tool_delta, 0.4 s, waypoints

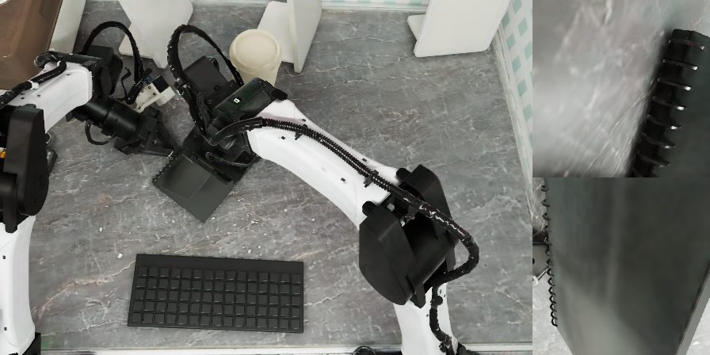R -45 761 332, -27 96 8, 83 27 -48, 38. L -117 841 395, 76 62 -20, 60 -79 -16, 0. Camera 851, 6 92 38, 100 -7 0

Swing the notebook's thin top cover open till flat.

R505486474508516519485 L456514463524517502500
